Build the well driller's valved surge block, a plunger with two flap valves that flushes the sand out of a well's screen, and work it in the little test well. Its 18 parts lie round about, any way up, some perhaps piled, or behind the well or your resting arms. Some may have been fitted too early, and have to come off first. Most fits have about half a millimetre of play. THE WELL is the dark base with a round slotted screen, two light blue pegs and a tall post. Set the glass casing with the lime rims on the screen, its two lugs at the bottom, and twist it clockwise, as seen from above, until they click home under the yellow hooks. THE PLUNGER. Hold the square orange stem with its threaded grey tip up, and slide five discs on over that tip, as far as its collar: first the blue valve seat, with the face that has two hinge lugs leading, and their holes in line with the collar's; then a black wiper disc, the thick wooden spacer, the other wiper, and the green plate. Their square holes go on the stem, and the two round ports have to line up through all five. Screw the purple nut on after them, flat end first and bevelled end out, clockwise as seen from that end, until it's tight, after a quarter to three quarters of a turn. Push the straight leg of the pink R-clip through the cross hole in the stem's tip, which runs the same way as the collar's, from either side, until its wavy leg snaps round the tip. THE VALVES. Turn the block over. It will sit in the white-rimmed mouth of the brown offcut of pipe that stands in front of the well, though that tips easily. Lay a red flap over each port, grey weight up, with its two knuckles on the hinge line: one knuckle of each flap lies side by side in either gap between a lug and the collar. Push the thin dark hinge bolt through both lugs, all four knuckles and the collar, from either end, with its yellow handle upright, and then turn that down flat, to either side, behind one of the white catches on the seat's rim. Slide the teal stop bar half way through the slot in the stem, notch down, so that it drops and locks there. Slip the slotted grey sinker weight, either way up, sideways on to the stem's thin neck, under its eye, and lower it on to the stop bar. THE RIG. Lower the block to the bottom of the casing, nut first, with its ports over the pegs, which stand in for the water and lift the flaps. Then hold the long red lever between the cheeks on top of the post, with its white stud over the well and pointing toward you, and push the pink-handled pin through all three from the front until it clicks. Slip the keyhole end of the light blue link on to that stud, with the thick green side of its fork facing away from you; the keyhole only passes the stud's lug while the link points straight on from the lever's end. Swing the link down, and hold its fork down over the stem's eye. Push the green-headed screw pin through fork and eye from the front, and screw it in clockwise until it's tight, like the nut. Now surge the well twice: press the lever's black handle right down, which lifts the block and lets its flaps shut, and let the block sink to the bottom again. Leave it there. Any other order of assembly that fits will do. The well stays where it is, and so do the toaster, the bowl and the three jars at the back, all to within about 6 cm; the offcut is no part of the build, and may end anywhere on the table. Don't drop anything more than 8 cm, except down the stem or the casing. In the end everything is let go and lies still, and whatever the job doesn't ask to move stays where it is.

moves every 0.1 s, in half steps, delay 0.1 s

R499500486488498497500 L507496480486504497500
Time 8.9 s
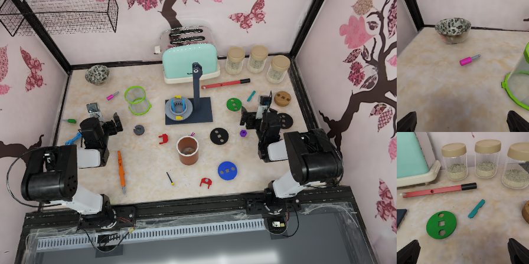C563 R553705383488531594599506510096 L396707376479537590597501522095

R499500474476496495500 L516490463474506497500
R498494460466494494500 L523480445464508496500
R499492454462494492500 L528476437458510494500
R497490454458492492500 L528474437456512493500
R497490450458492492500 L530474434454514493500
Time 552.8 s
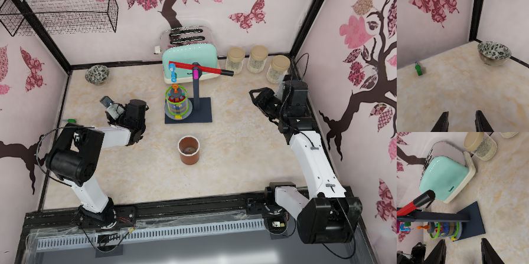C563 R545669374458546578563577488040 L402701379424525560560490580027

R483486517513508521500 L413560487481466487500
R487488515511508519500 L415566485477466487500
R487488517511508517500 L417562487477468487500
R487488515511508517500 L415558485479466487500
R487492515511510517500 L413558481477466487500
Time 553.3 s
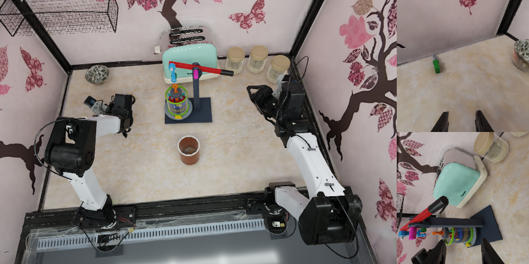C563 R542666376457537582552585490040 L386709378417538542541490591027

R489494515511510517500 L415560479477466487500
R489492515511510517500 L413554485481466489500
R491490518511510519500 L412550489484466491500
R491492518511510517500 L412546495488466491500
R489494517511512521500 L438536490488476495500
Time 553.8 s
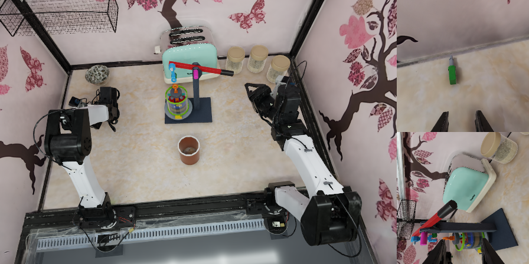C563 R540664378458527586541591492040 L368716379415548520520493598027

R485498519511512523500 L467528486490484497500
R485498521511514525500 L489522483488492501500
R487496521510514527500 L493518486490494501500
R489492521512516527500 L495516490490494503500
R489490521512516529500 L494514492492494504500
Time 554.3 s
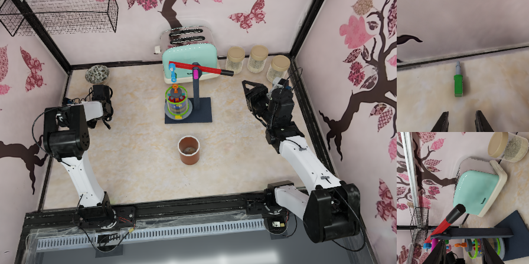C563 R537664381460519590529595493040 L364718378415551516514494599027

R489490519512516529500 L494512492492496504500
R491492520512516529500 L495506490494496504500
R491492518512516529500 L494498494496498504500
R491492518512516529500 L496496498
R491492518512516529500 L496496500
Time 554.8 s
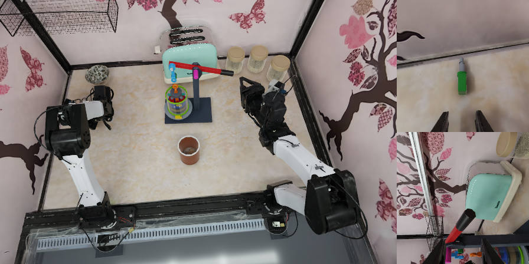C563 R535663384465508593512599496040 L364720377415551512513497599027

R491492516512516529500
R489494519514518535500
R485496523514522543500
R483502519510518539500
R485504513508514533500
